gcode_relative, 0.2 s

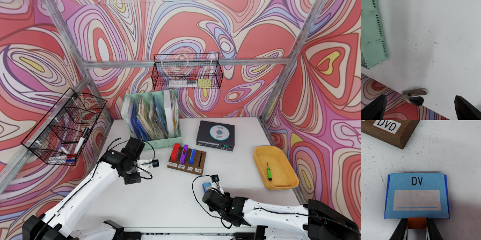R 186 -133 26, 60 11 -79, 18 -98 0, 20. L 258 246 163, 37 14 -92, -91 -15 -38, 85. Camera -89 3 843, 70 3 -71, 1 -100 -3

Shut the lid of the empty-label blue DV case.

T1 G91 G1 X0.5 Y0.3 Z0.3 A0.0 B0.0 C0.0 S18.1
T2 G91 G1 X0.0 Y0.0 Z0.0 A0.0 B0.0 C0.0 S85.6
